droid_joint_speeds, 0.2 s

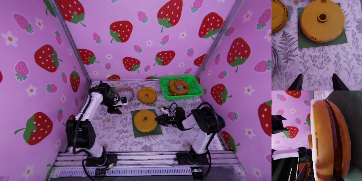R joints 13 106 23 51 -70 60, 254 -90 63, 9 98 -18, -1 -18 -98, 33. L joints -5 91 80 -75 35 83, 285 185 180, 1 -58 -82, -100 0 0, 49. Camera -118 77 874, 64 -1 -77, -1 -100 0

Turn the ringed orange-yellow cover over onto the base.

[-0.08, -0.17, 0.07, -0.58, -0.01, -0.33, 0.64, 0.00, 0.00, 0.00, 0.00, 0.00, 0.00, 0.47]
